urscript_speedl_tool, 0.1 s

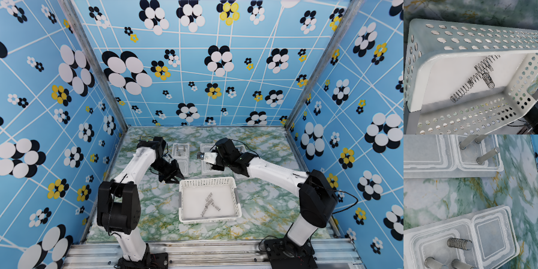R 49 711 472, -47 68 56, 17 -55 82, 15. L -95 730 362, 59 80 -12, 77 -51 38, 30. Camera 878, 1 75 66, 100 -1 0

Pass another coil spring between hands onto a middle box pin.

speedl(in_tool([-0.016, 0.012, 0.033, 0.08, -0.22, -0.24]), a=5) # right
rq_move(255) # right
speedl(in_tool([-0.035, -0.068, -0.005, 0.06, 0.05, 0.29]), a=5) # left
rq_move(174) # left
